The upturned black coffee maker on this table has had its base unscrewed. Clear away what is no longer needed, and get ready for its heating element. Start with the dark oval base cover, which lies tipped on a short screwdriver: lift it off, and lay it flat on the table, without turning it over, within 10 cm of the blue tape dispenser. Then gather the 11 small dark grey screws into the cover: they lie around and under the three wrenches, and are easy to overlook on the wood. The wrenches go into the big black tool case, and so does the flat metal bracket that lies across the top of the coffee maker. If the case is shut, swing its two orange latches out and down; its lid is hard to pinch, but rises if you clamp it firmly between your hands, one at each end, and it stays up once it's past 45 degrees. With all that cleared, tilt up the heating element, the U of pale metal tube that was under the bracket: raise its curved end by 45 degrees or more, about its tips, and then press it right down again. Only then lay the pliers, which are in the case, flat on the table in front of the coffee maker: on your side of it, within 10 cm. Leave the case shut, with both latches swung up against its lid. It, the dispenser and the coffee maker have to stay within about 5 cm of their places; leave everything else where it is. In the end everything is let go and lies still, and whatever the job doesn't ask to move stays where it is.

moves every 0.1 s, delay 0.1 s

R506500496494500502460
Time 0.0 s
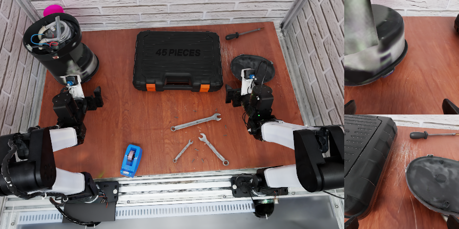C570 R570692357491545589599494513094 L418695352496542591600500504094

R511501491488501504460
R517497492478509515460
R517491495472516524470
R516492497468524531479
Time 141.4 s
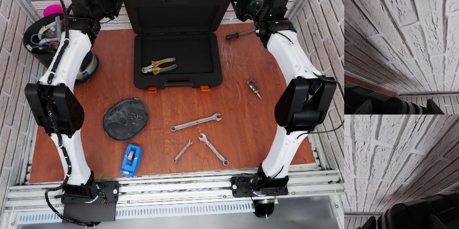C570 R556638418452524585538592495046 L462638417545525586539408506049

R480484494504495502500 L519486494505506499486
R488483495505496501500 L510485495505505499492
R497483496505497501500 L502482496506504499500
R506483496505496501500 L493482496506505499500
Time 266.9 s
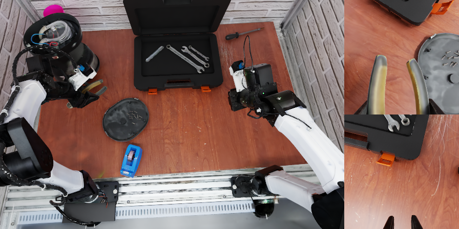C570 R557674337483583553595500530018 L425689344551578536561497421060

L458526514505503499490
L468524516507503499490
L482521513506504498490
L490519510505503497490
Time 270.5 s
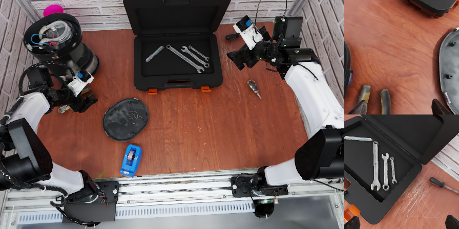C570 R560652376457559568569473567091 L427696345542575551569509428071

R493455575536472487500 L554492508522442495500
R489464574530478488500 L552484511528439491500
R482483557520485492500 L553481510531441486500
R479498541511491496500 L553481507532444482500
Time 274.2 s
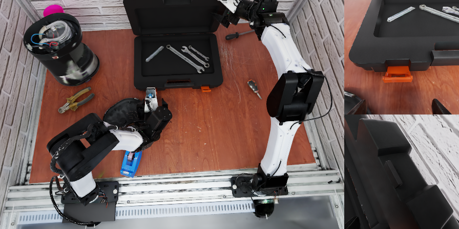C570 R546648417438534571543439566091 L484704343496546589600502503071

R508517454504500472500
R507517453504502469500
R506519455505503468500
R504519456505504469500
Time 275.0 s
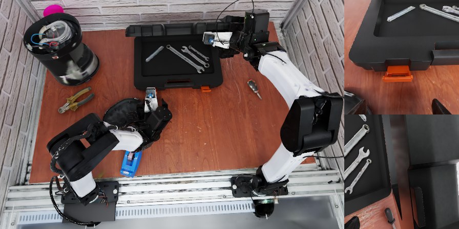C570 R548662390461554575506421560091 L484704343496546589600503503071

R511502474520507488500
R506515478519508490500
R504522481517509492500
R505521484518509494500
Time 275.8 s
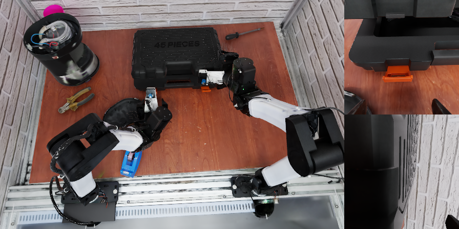C570 R549682373476541588495409541091 L484704343496546589600503503071

R504518495512503499500
R504510497510502499500
R504506497509502500500
R505500492507503500500
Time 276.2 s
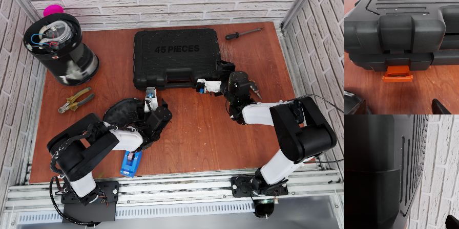C570 R549691371476537590494407536091 L484704343496546589600503503071

R505497486506503500500
R505494477505503499500
R505493470504502500500
R505493469502502500500
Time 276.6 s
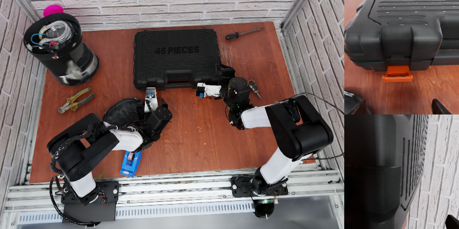C570 R549693367477534591494406533091 L484704343496546589600503503071

R505494473
R505493484503503500500
R505495490502503500500
R506496494502503501500
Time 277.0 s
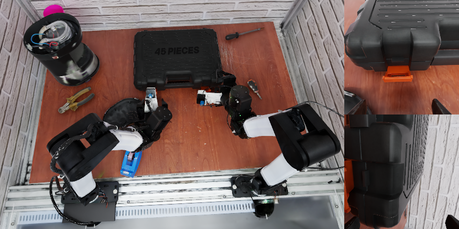C570 R549692360476534591493406533091 L484704343496546589600503503071

R506495495502503501500
R506495495502503501500
R506496494
R505496495
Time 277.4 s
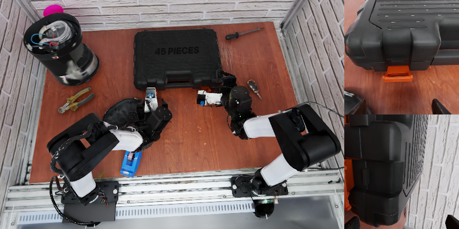C570 R550692360477533591493406532091 L484704343496546589600503503071

R503497498
R501498499
hold
hold
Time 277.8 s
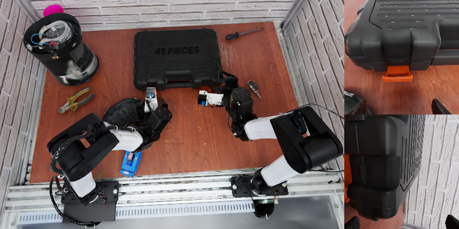C570 R551691359479532592494405531091 L484704343496546589600503503071

hold
hold
hold
R499502492499502502464
R499504484498504504464
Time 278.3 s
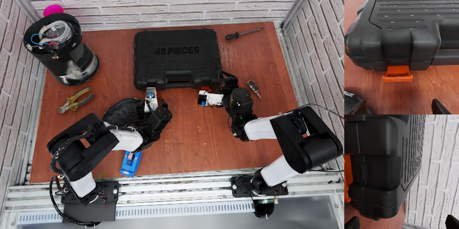C570 R551691359479532592495405532083 L484704343496546589600503503071

R497507480494510516481
R497508482491516528500
R497509485489521538500
R499512485486524543500
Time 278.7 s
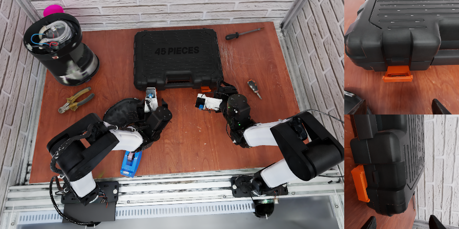C570 R548692353480533592512407536056 L484704343496546589600503503071

R500515486486526545500
R501516486486527546500
R500517486487529546500
R501516486487530547500
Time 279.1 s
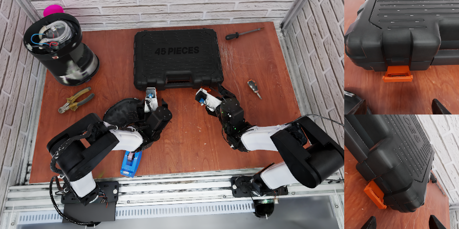C570 R545693349485537592557428539056 L484704343496546589600503503071

R500515487489531547500
R500513489491531547500
R495513492492530547500
R491512494494529546500
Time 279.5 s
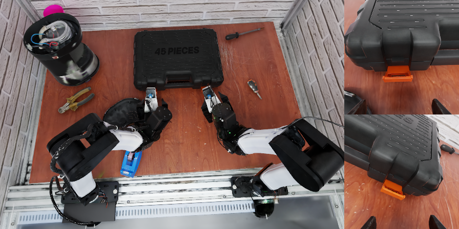C570 R543696344491543590591466525056 L484704343496546589600503503071

R492517505495522533500
R495523514496514519500
R500519515497509508500
R500508511499505504500
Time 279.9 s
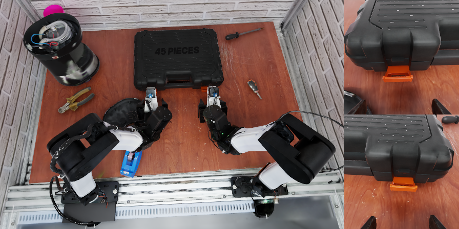C570 R540702344494547588600496509056 L484704343496546589600503503071

R501498509501503503500
R501498508501503502500
R502499507
R501499507
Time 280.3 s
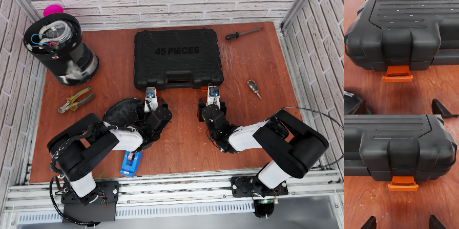C570 R540702345495547588600500506056 L484704343496546589600503503071

R501500505
R502503502
R503505500
R503504499
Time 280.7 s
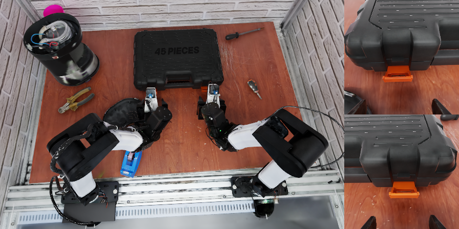C570 R539702346495546589600501505056 L484704343496546589600503503071

R502502499
hold
hold
R499504505498499499500 L500503505498500500486
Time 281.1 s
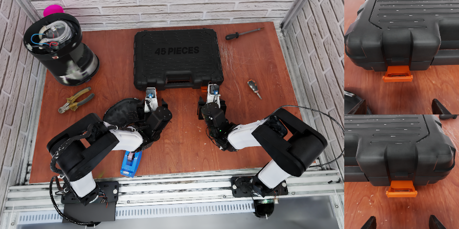C570 R540702346496546589600500504056 L484704343496546589600503503071

R499508511496499499500 L500507511495501500486
R498509515496499499500 L501508515495501499492
R497509515497498499500 L504506517496502499500
R495508510498497499500 L507503513498502498500
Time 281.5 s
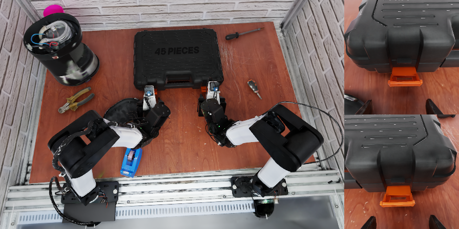C570 R541703350498548588600500502056 L482706346494549587600504504057

R495507508498496499500 L508502511
R495505507499496500500 L508501509
R495502507500496500500 L508499510
R495502506500497500500 L507498509
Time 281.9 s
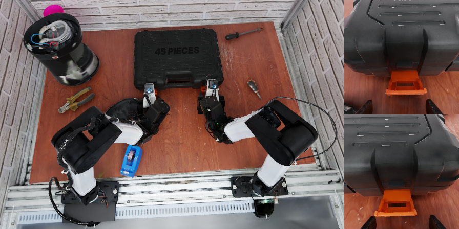C570 R541706353499550587600499502056 L481708348495551586600504504057

R494501505500497501500 L507497509
R494499505501497501500 L507496507
R494499503501497501500 L508495507502501498500
R495499502501497501500 L509493506502501497500
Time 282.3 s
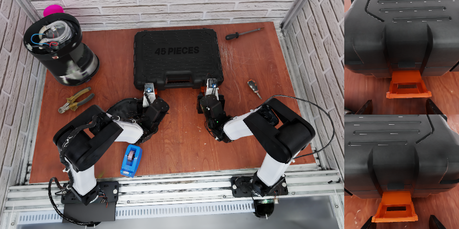C570 R541707354499550587600498502056 L481710349494552585600505504057

R494498502500497501500 L509493506502501497500
R494498502500497501500 L508493506502501497500
R495498502500497500500 L508493506502501497500
R497499501 L507494505502501498500
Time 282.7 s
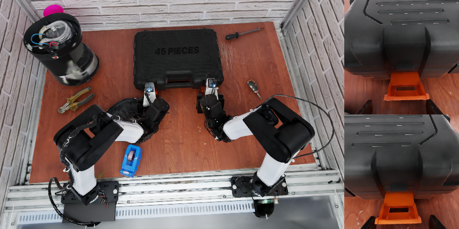C570 R540707354498550587600499503056 L482709350495551586600504503057

L505496503
L503499501
hold
hold
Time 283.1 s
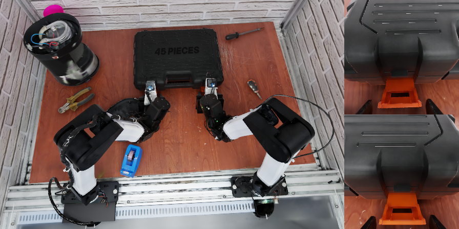C570 R539707354496550587600499505056 L483708351496550586600503503057

R501499500501500500460 L501500499500500500460
R501500500501500500460 L501499499500500500460
R501500500500500501461 L501500499500500500461
R501500500501501501461 L500499500500500500461
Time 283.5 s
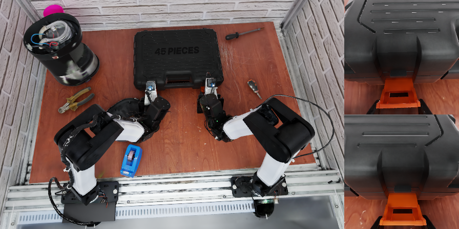C570 R539707354496550587600499505040 L483708351496550586600503503040

R501500500501501501461 L500499500500500500461
hold
hold
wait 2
R502505496494500499490 L498504497494501502490
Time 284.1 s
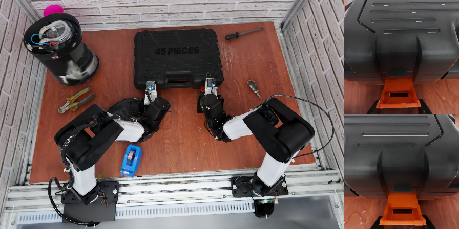C570 R539707354496550587600499505040 L483708351496550586600503503040

R503510492488499497490 L497508493489501503490
R504510490480499496490 L496508491481502504490
R504511487472499496490 L494509489475502504490
R504510485466499496490 L493508487468502504490
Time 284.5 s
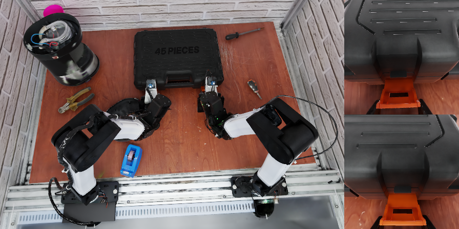C570 R540706355496555584600499505040 L483707351496556583600503503040

R505508483462499496490 L492506485464502504490
R504506481460500497490 L493505483462502503490
R504505479459500497490 L492504481461501502490
R505504478459500497490 L493503481461501502490
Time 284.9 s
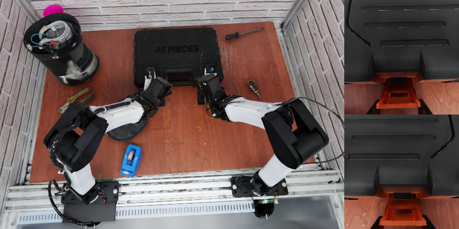C570 R539704358497576566600499506040 L483705354497577564600502502040

R505503480459500498490 L494502482461501502490
R504501482460501498490 L494500483462501502490
R504500483461501498490 L495499485463500501490
R503500485466501498490 L495499487468500501490
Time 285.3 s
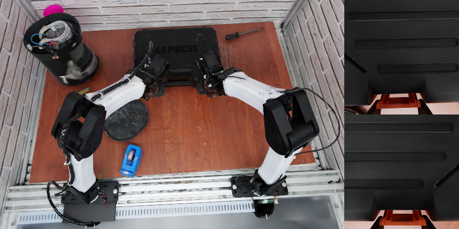C570 R539702360499593537600499506040 L483703355499593536600501502040

R502499487470501499490 L496499488472500501490
R501500489477501499490 L497499491479500501490
R500500493483501500490 L499499495484500500490
R500500491489502500490 L498500493489500501490
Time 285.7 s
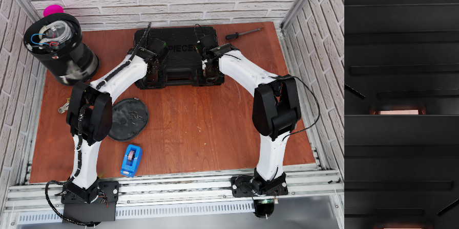C570 R539701363500599515600499506040 L483702358500599515600500502040

R500501490492502500490 L498500492493499501490
R500501487493501499490 L498500490494499501490
R500501487493501499490 L498500490495499501490
R500501487493501499490 L498500490495499501490
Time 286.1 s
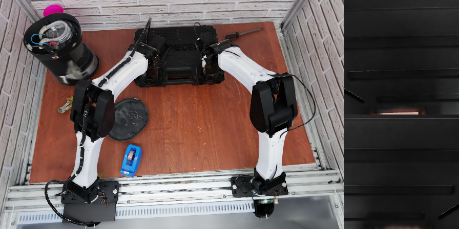C570 R539701364500599513600499506040 L483702359500599512600500502040

R500501487493501499490 L498500490495499500490
R500501488494501500490 L498500490495499501490
R501501489494502500490 L498500491496499501490
R501501489495502500490 L498500491496499500490
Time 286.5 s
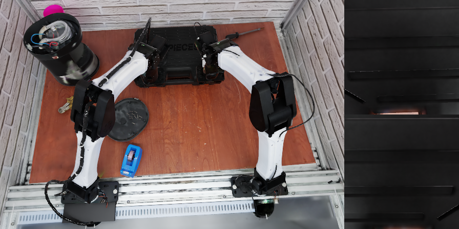C570 R539701364500599512600499506040 L483702359500599511600500502040

R501501489495502500490 L498500491496499500490
R501501490496501500490 L498500492497499500490
R501501491496501500490 L498500492497499500490
R501501492497501500490 L498500494
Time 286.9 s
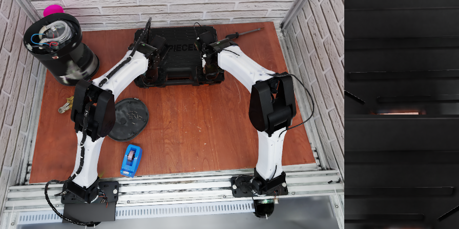C570 R539701363500599511600499506040 L483702358500599510600500502040

R501501493497501500490 L498500494
R501501493 L498500495
R501501494 L498500496
R501501495 L498500497
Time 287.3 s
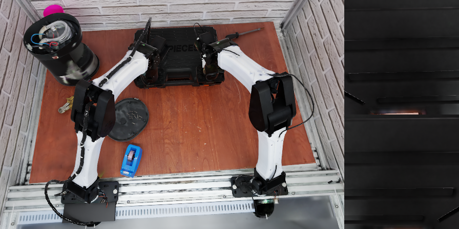C570 R539701362500600510600499505040 L483702358500600509600500502040

R501501496 L498500497
R501501497 L499501498
R501501497 L499500498
R501501498
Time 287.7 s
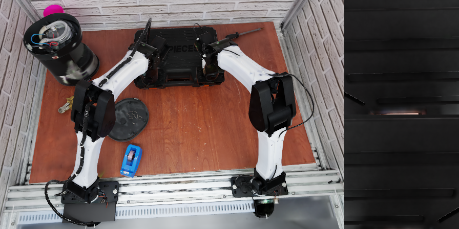C570 R539701362500600509600499505040 L483702357500600508600500502040

R501501498
hold
hold
hold
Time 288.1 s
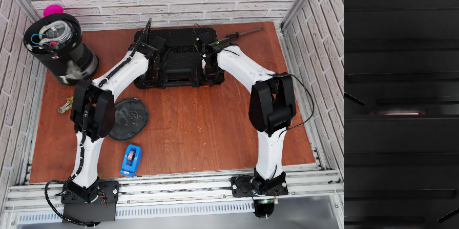C570 R539701361500600508600499505040 L483702356500600508600500502040

R500501499500500500514 L500501501500500500514
R500501500500500500511 L500501501500500500511
R500501500500500500510 L500500501500500500511
R499496511505497499500 L502499511505502500500
R498495518508496499500 L504498517508503499500
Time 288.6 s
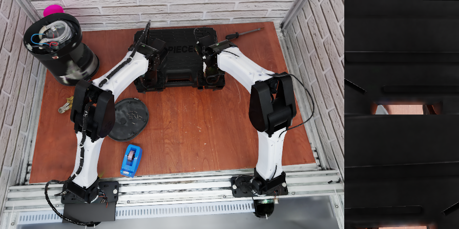C570 R540703356501600501600499501050 L482702352499600501600501505050

R499495518508496499500 L505498517508503499500
R499495517507496500500 L504498515507503499500
R499495514506497500500 L502498512506503500500
R498480511508498500500 L504482511508502499500
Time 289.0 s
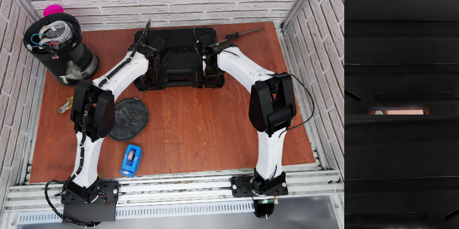C570 R539702359500600505600500503050 L483702354500600505600499504050

R497467506509499500500 L506466510510501498500
R499450495517499500500 L505449498519500499500
R500435485526499501500 L503435488527498500500
R500442473526499501500 L501444474525498501500
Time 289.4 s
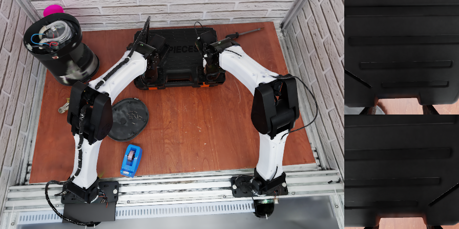C570 R540696360500599514600499504050 L483696355500599515600500502050

R499458472522499501500 L501460473521497501500
R499482486514501501500 L499485488513496501500
R501498495506502500500 L496502498506495502500
R501502501503503500500 L496506506503495501500
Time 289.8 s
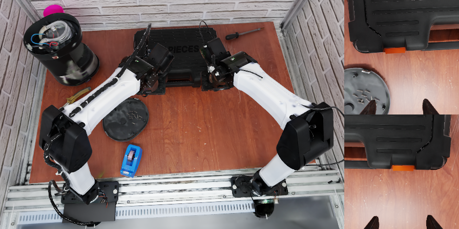C570 R540682351498594534600499508050 L485681346500594534600500500050

R500501500502503500500 L498505505502496501500
R500502499 L498506503500497500500
R500503497 L497506501500497501500
R500502497 L498506500
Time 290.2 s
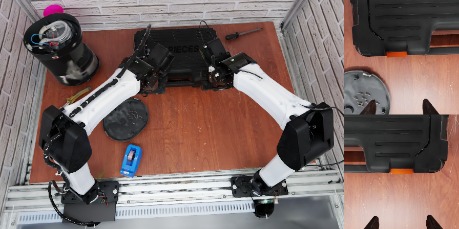C570 R540682352499593536600499507050 L484681347499593537600501502050

R500501497 L498506500
R500498499 L499504501
R500498500 L500504500
R500498499 L500504500
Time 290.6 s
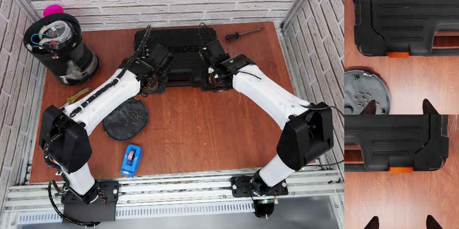C570 R540683352499594535600499505050 L484682347498593537600501504050

R500497499 L500504500
R500497499 L500503500
R500498500
hold
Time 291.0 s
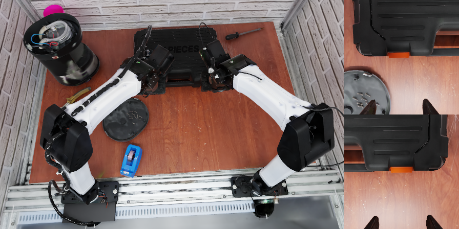C570 R540682351499593536600499505050 L484683347497593536600501504050

hold
hold
hold
hold
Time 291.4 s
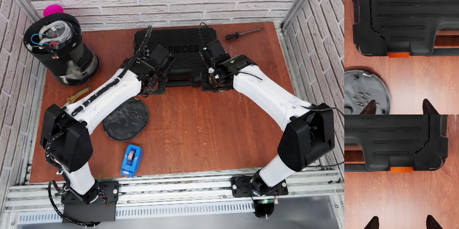C570 R540682351499593536600499505050 L484683347497593536600501504050

hold
hold
hold
hold
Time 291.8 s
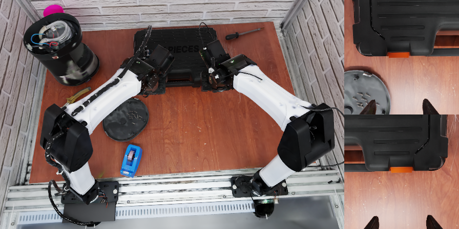C570 R540682351499593536600499505050 L484683347497593536600501504050

hold
hold
hold
hold
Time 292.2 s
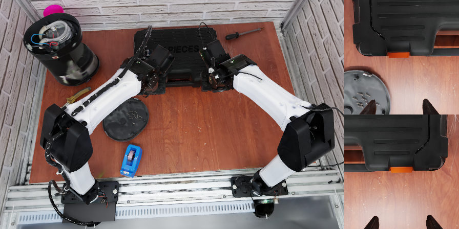C570 R540682351499593536600499505050 L484683347497593536600501504050

done
